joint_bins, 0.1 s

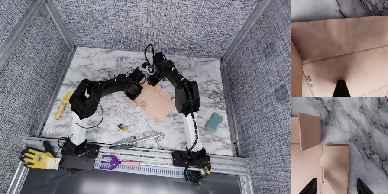R joints 23 139 116 -50 -11 -30, 480 -57 31, 20 29 -94, 82 -58 -1, 56. L joints -35 122 84 -35 2 -86, 374 32 15, 23 -20 -95, 73 -61 31, 0. Camera -106 -50 915, 46 3 -89, 9 -100 2

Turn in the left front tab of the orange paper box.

128 129 127 130 128 128 149 128 128 128 128 128 128 0
